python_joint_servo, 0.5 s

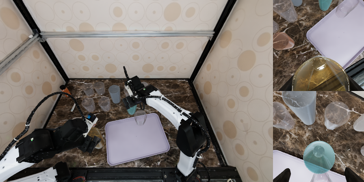R joints 36 106 93 -46 2 3, 387 -37 170, 44 29 -85, 53 -85 -1, 93. L joints -53 52 58 -67 -11 -22, 150 154 204, 45 -28 -85, -50 -87 2, 83. Camera -61 -58 798, 64 -1 -77, -1 -100 1
right.servo_j([0.629, 1.846, 1.623, -0.795, 0.031, 0.048])
right.gripper.move(0.093)
left.servo_j([-0.922, 0.902, 1.015, -1.167, -0.197, -0.377])
left.gripper.move(0.083)

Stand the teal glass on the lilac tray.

right.servo_j([0.614, 1.869, 1.614, -0.793, 0.015, 0.007])
left.servo_j([-1.068, 1.021, 1.018, -1.022, -0.117, -0.212])
left.gripper.move(0.078)
